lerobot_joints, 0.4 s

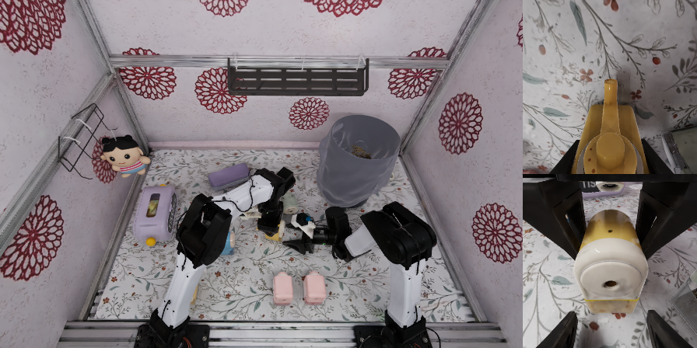R joints 23 118 36 50 -49 -23, 315 -33 23, 22 91 -35, 97 -24 -1, 65. L joints -39 128 105 -67 5 -115, 329 26 50, -4 -8 -100, 97 -24 -2, 48. Camera -131 59 879, 65 0 -76, 0 -100 0
{"right_j1.pos": 22.9, "right_j2.pos": 118.2, "right_j3.pos": 36.3, "right_j4.pos": 50.0, "right_j5.pos": -48.6, "right_j6.pos": -23.2, "right_grip.pos": 72, "left_j1.pos": -38.6, "left_j2.pos": 127.7, "left_j3.pos": 104.8, "left_j4.pos": -66.8, "left_j5.pos": 5.2, "left_j6.pos": -114.8, "left_grip.pos": 53}

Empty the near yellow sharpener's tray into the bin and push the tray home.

{"right_j1.pos": 24.2, "right_j2.pos": 119.4, "right_j3.pos": 37.1, "right_j4.pos": 51.0, "right_j5.pos": -47.5, "right_j6.pos": -22.3, "right_grip.pos": 60, "left_j1.pos": -38.6, "left_j2.pos": 128.2, "left_j3.pos": 103.5, "left_j4.pos": -65.1, "left_j5.pos": 5.2, "left_j6.pos": -114.8, "left_grip.pos": 42}
